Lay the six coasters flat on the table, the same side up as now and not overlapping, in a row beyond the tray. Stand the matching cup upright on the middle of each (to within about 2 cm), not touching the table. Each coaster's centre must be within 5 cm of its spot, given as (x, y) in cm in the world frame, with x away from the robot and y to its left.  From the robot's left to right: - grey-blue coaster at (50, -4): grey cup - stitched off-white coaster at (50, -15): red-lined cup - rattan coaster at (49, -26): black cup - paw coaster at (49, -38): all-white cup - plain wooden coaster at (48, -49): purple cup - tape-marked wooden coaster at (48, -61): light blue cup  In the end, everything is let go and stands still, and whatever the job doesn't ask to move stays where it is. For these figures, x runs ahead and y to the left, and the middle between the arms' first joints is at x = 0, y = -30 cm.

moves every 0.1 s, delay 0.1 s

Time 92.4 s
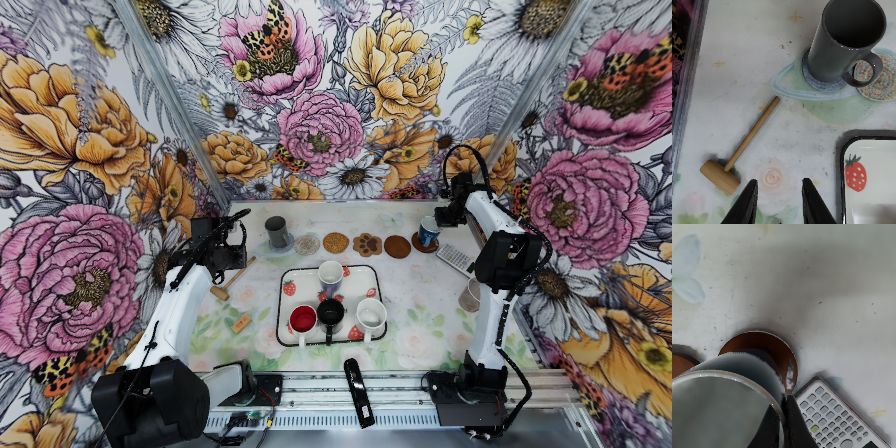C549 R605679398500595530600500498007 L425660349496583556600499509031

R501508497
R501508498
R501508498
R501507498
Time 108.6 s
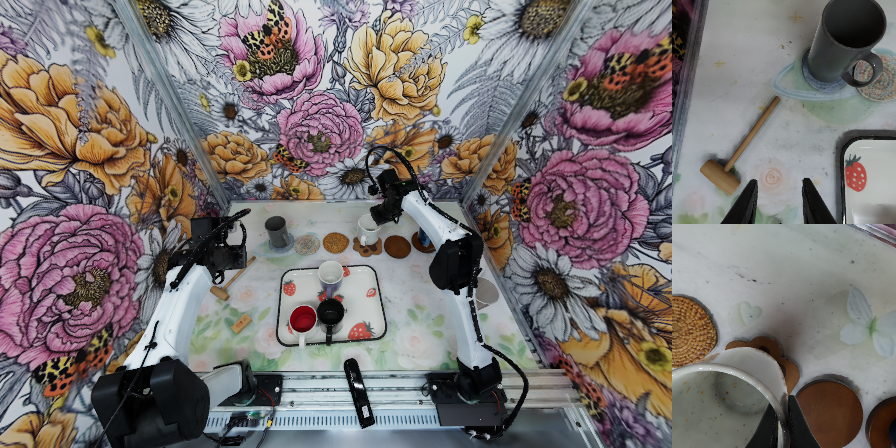C549 R543675400484593534591500542008 L425660349496583556600499509032

R501494500
R500493500
R500494500
R500497500
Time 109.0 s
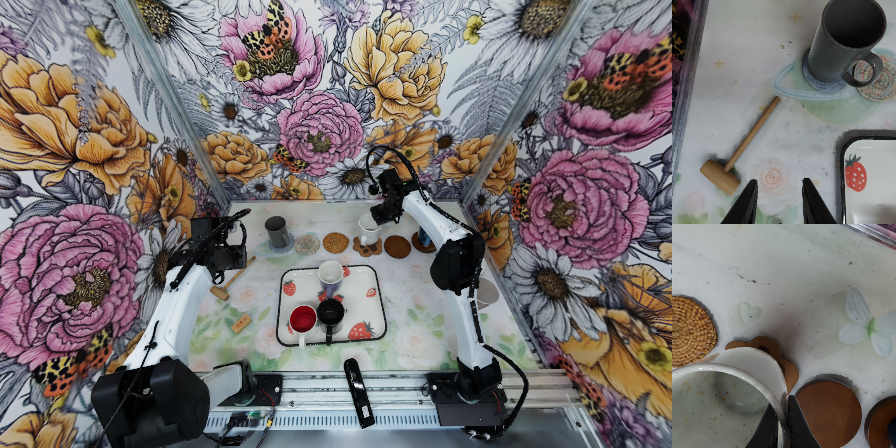C549 R543673400483592535591500542008 L425660349496583556600499509032

hold
R500503500
R500503500
R500503500
R500503500
R500503500
R500503500
R500503500
R501512501
R501520501500500500493
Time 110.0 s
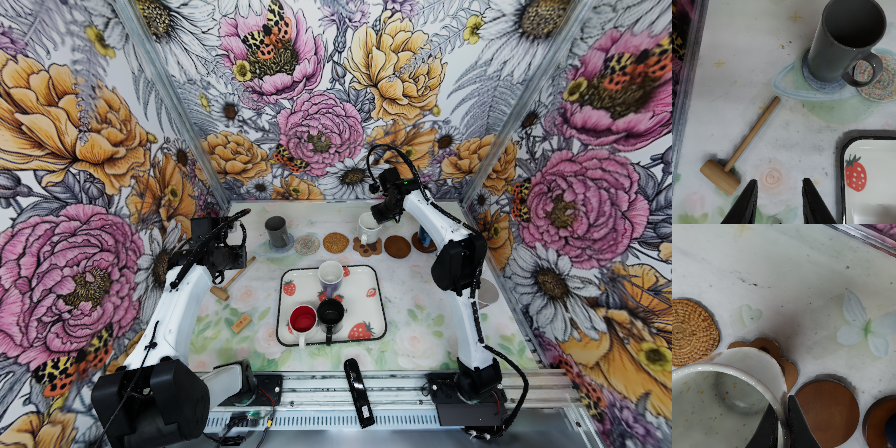C549 R543673400483592536591500542008 L425660349496583556600499509032

R502525501501500500493
R501515502
R500501506505500502493
R500500500500500500493
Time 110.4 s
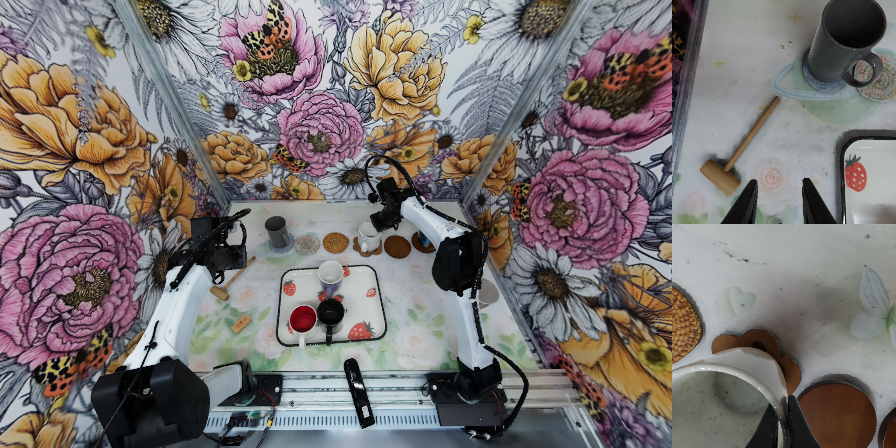C549 R544683398485594532591500542008 L425660349496583556600499509032

R500500500
R501500498
hold
hold
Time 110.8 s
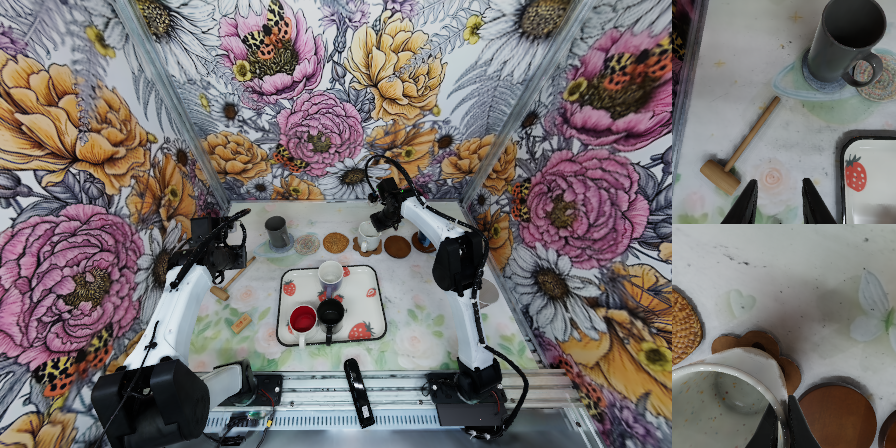C549 R544683398485593532591500542008 L425660349496583556600499509032

hold
R500502499
R499506500
R499508500
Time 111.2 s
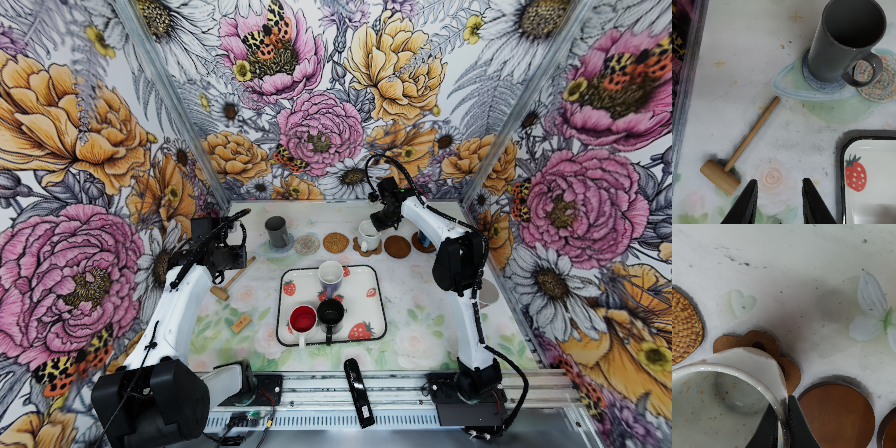C549 R544682398485593532591500542008 L425660349496583556600499509032

R499508500
R499508500
R499508500
R499508500
R499508500
R500508500
R500507500
R500507500
R499507500
R500504500
R500504500
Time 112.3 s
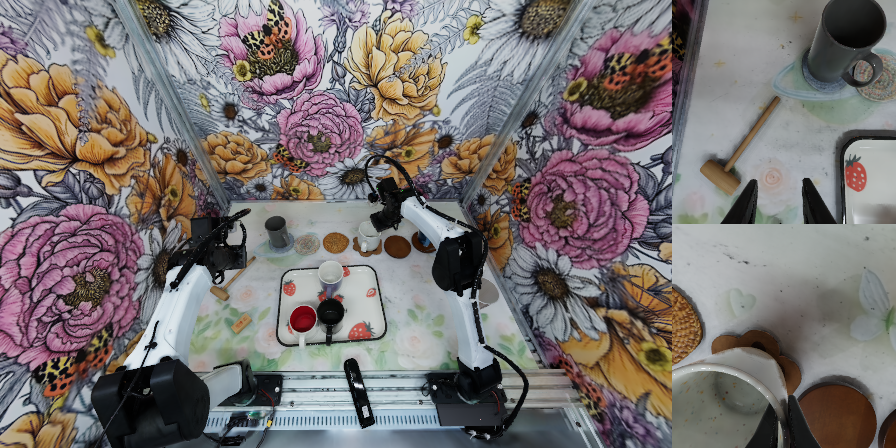C549 R544683399485593532591500542008 L425660349496583556600499509032

R500504500
R500504500
R500504500
R500504500
R500503500
R501503500
R501503499
R501503499
R500503499
R500503499
R500503499
R501503499
R501503499
R501500499500500500525
R501497499500500500525
R501498499500500500520
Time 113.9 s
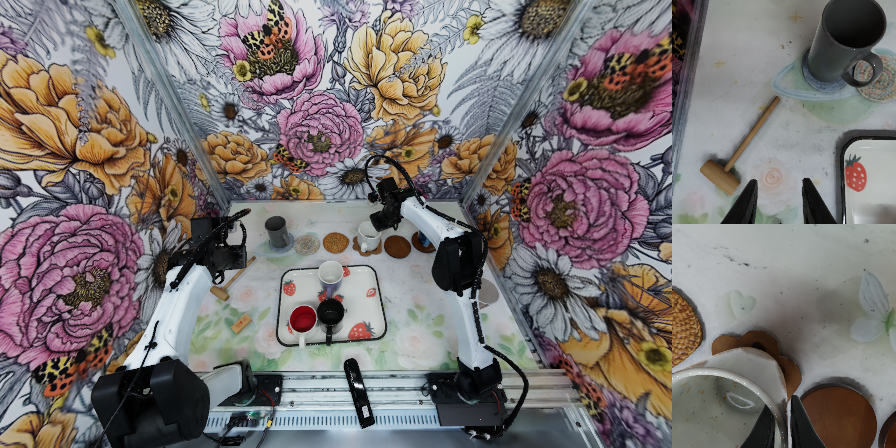C549 R544683399484593533591500542031 L425660349496583556600499509032

R501498497
R501498497
R501498496
R502498496
R502497496
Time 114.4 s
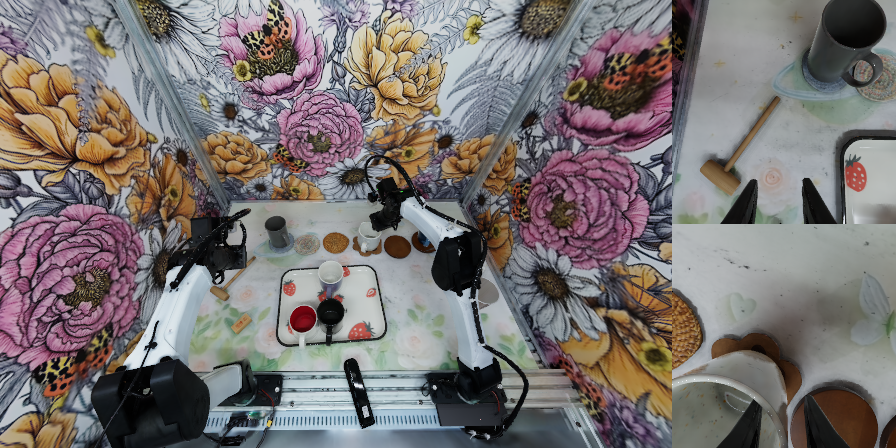C549 R543683399484593533591501542032 L425660349496583556600499509032

R502497497
R501497496
R501497496
R501497497
R502497497
R501497498
R501496499
R500496500
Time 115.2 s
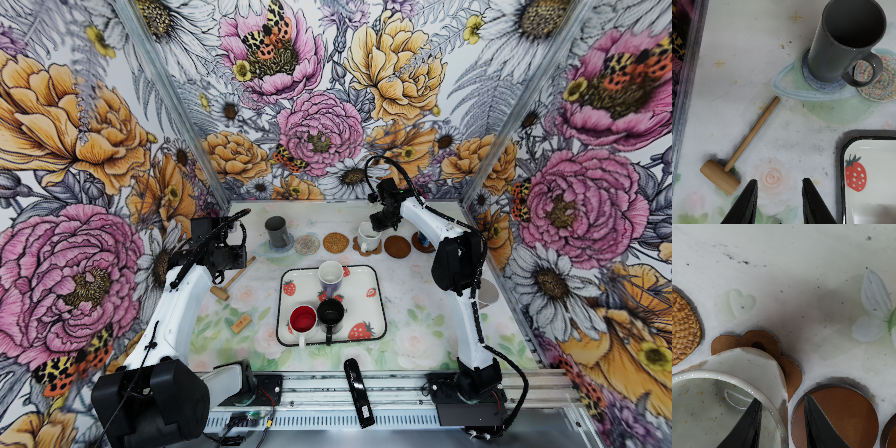C549 R544684398485594532591501542032 L425660349496583556600499509032

R500496500
R500496500
R500496501
R500496501
R500496501
R500496501
R500496501
R500496501
R500496501
R500496501
R500496501
R500497501
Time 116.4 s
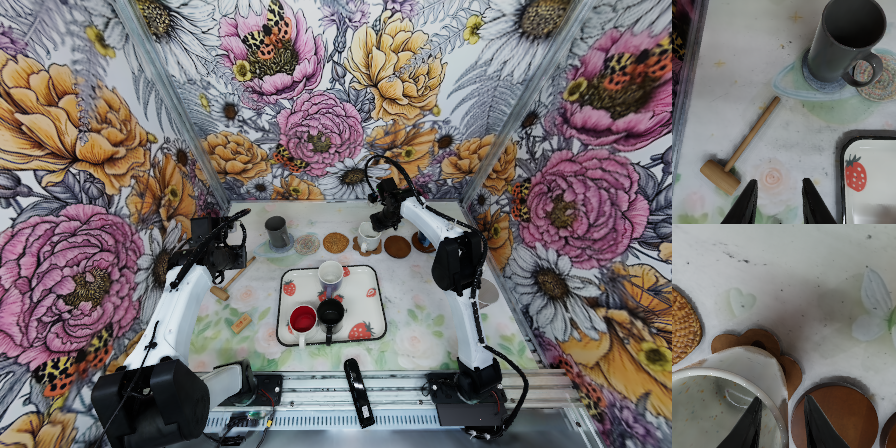C549 R544683398485594532591501542032 L425660349496583556600499509032

hold
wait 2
R501484497501500500500
R503468495503500501500
R498452486504501501500
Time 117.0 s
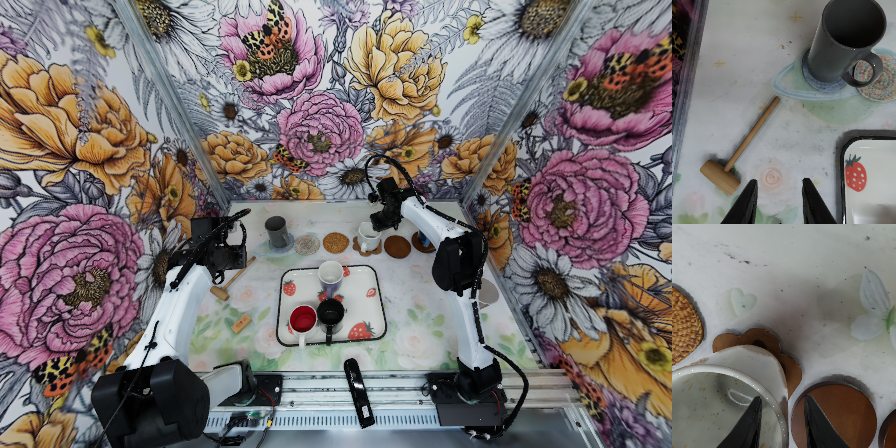C549 R544681398484593532591501542032 L425660349496583556600499509032

R494443478504501501500
R484461470
R475484465498502499500
R470508462494503498500
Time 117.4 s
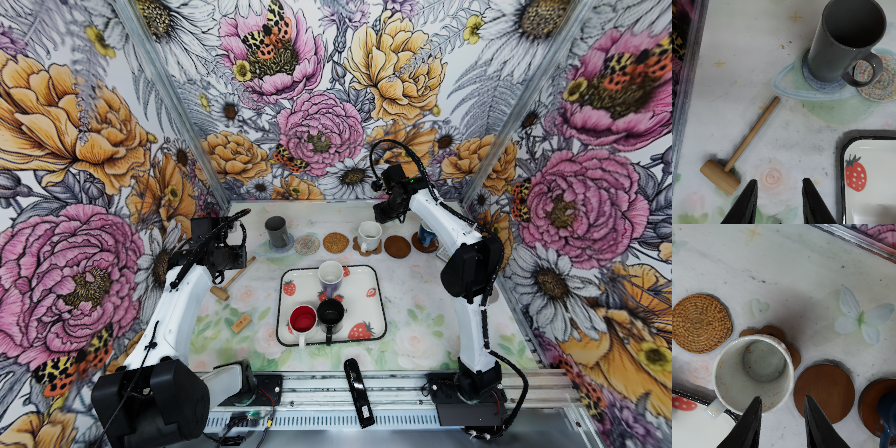C549 R541661391482590540590500543032 L425660349496583556600499509032

R470523462492504497508
R474526463492506497508
R476520465494506497505
R474512468496506498500
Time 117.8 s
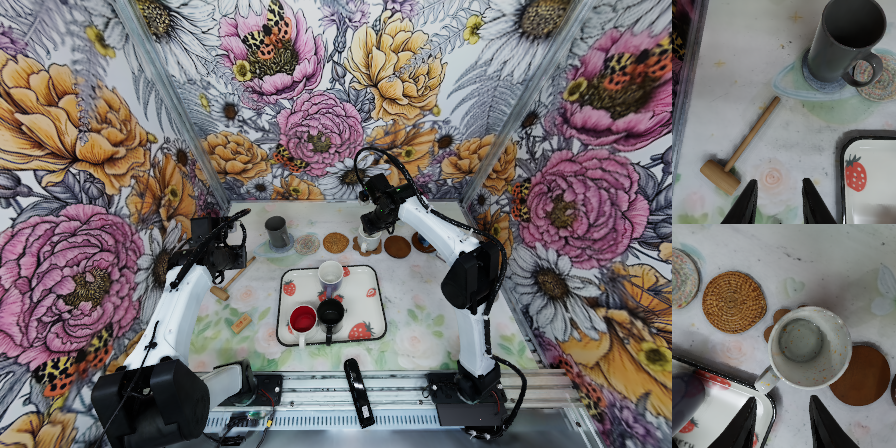C549 R530666379484593532591501542040 L425660349496583556600499509032

R473510469497506498500
R474512468497506498500
R475516466496507497500
R476517465495507496500
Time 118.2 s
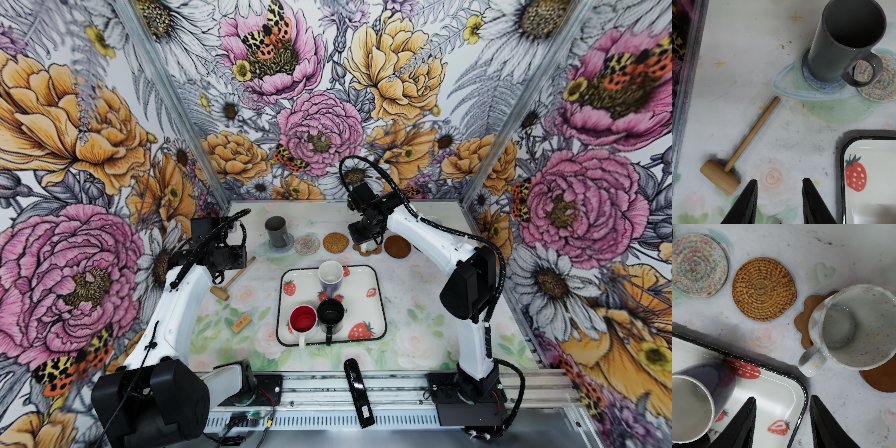C549 R520666369485594532591501541040 L425660349496583556600499509032

R477516466495507496500
R487515476496506496500
R490516479496506496500
R493517482496506496500
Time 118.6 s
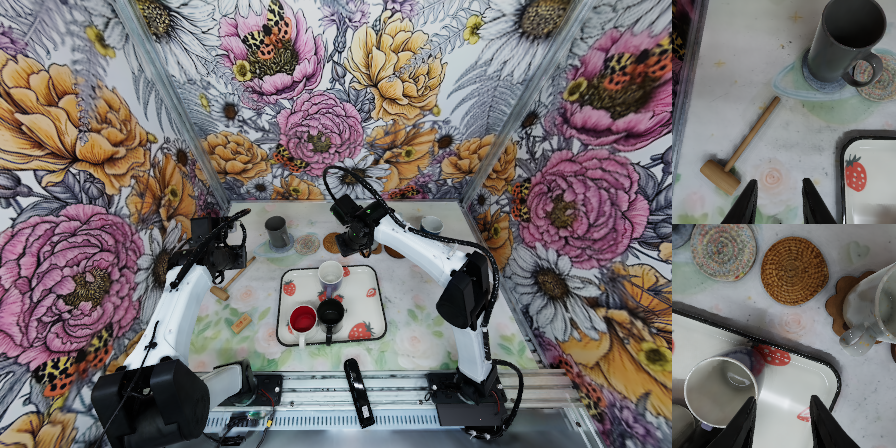C549 R511666360485594530592502539040 L425660349496583556600499509032

R492517481496505496500
R491518481497504496500
R492518483497504495500
R496518487497504495500
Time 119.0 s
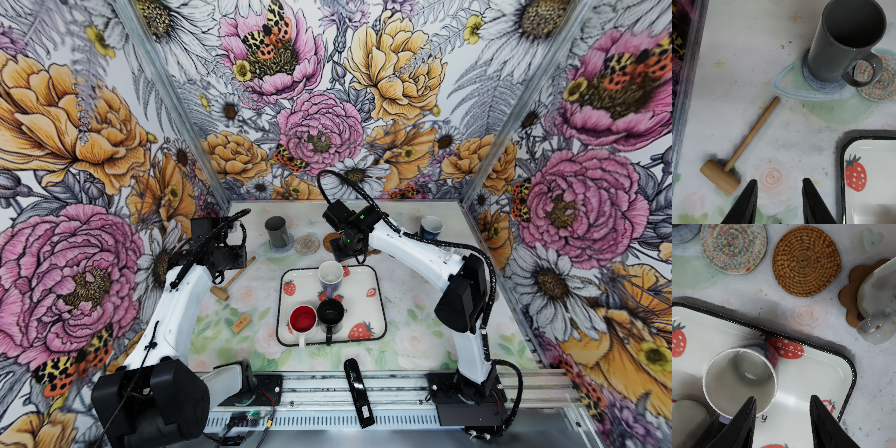C549 R507667355486595529593503537040 L425660349496583556600499509032

R499520491497504495500
R501523494497503495500
R502525496497503495500
R502528495497502495500
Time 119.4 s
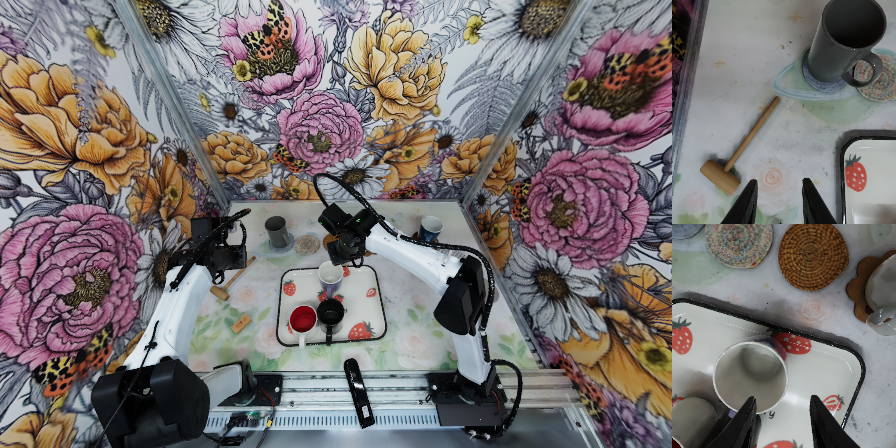C549 R506667353486595529593503535040 L425660349496583556600499509032

R500528496498502495500
R500525497499502496500
R499520499499502496500
R500518499499501496500
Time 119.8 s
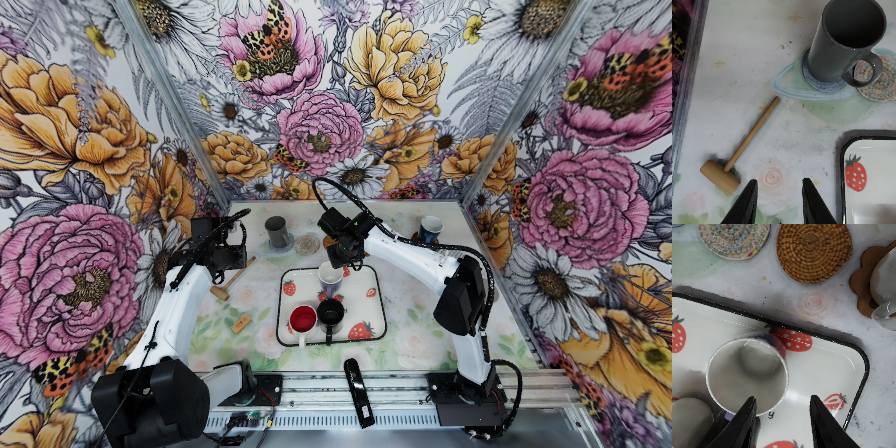C549 R507670352488595528594502535040 L425660349496583556600499509032

R500517500499501496500
R500517500499501497500
R500517500499501496500
R501516500499501497500
R501516499499501497500
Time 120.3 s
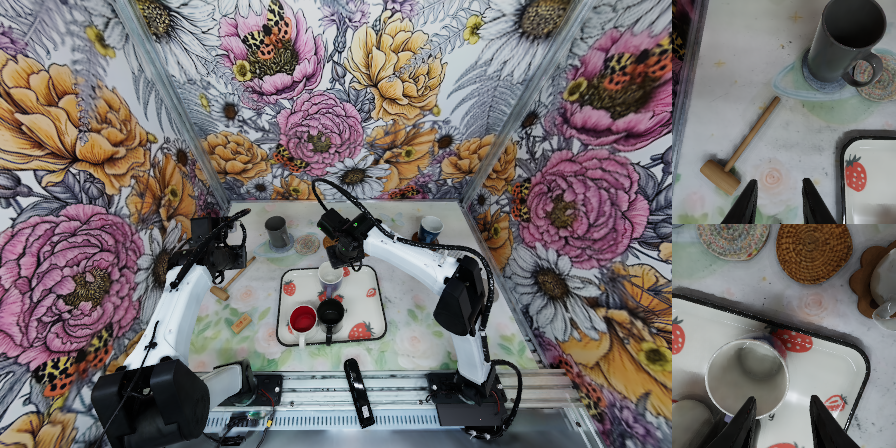C549 R506670352488595529594501535040 L425660349496583556600499509032

R501514499498501497500
R501510500
R500504500
hold
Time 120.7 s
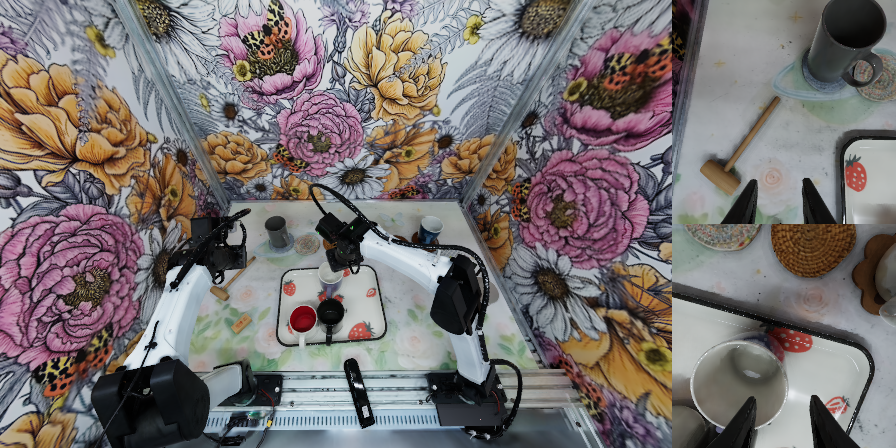C549 R507675352492596527594499534040 L425660349496583556600499509032

R500496500
R500496500
R500496500
R500496500
R500497500
R500497500
R500497500
R500497500
R500497500
R500497500
R500497500
R500497500
R500497500
R500498500
R500498500
R498507503
R497513505501499501500
R497515505
R498521504
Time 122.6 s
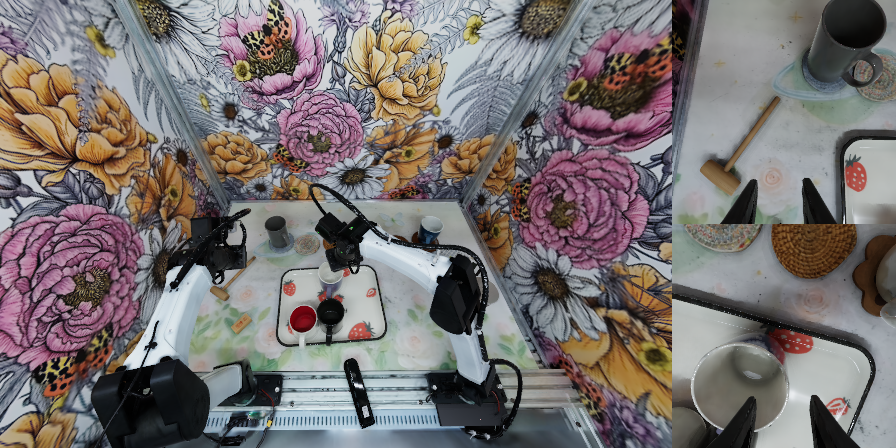C549 R506675352490596528594500534040 L425660349496583556600499509032

R500523503
R501523502
R500521502
R500521502
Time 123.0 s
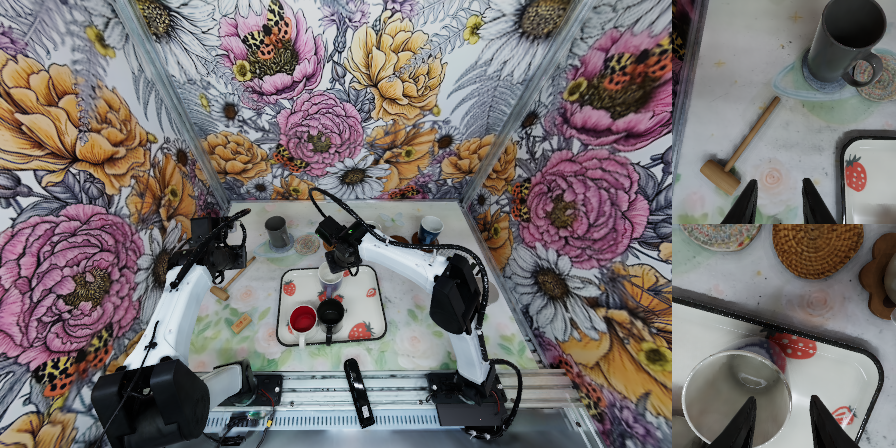C549 R506679352490596528594500534040 L425660349496583556600499509032

R501520502
R501521502
R502521501
R501518501
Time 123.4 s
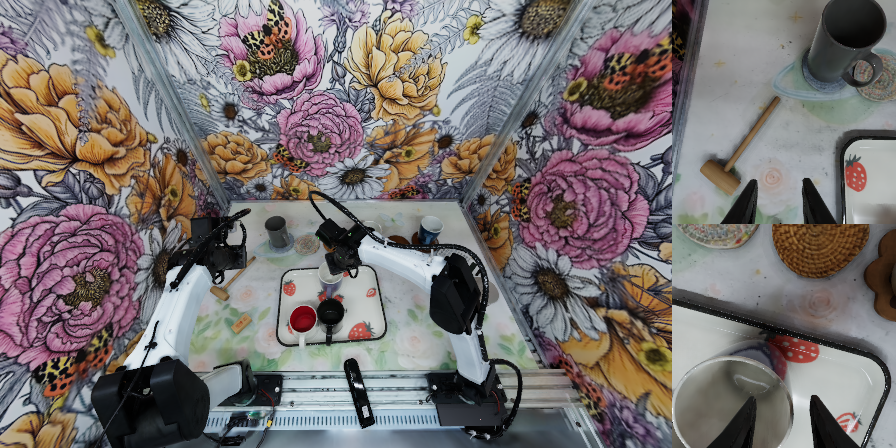C549 R506681353490595528594500534040 L425660349496583556600499509032

R502516501
R502514501
R502514500
R502514499
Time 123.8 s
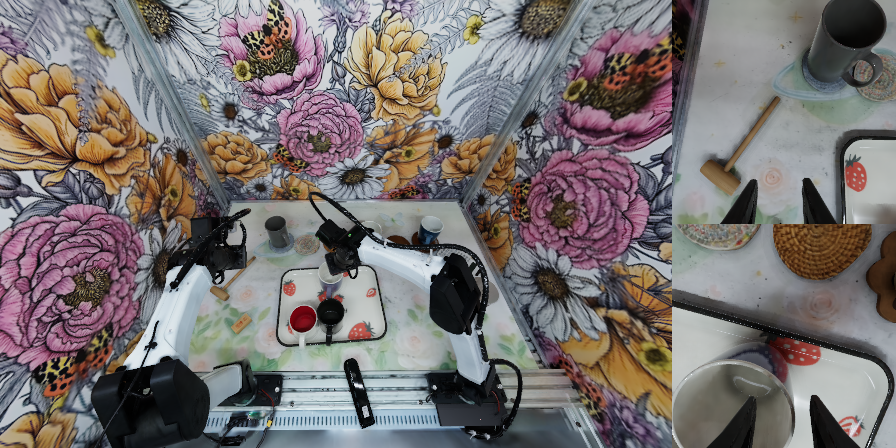C549 R505682353489595529594500534040 L425660349496583556600499509032

R503515500
R502513500
R501510500
R500507499
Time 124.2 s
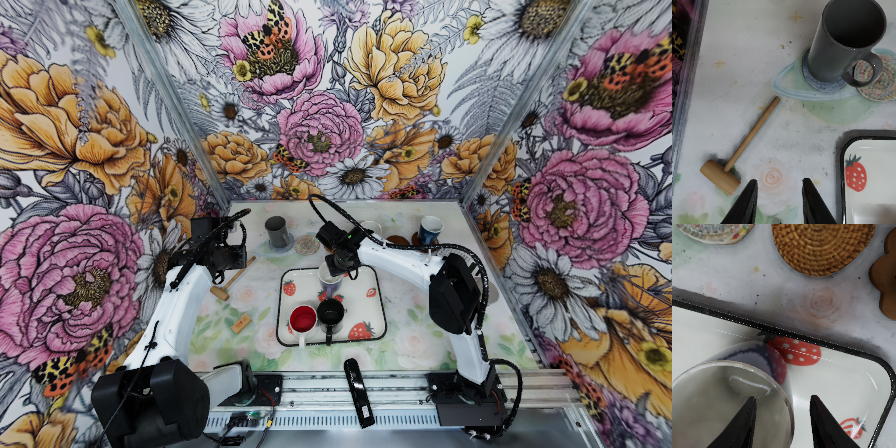C549 R506684353490595528594500534040 L425660349496583556600499509032

R500506499
R500504499
R500502499
hold
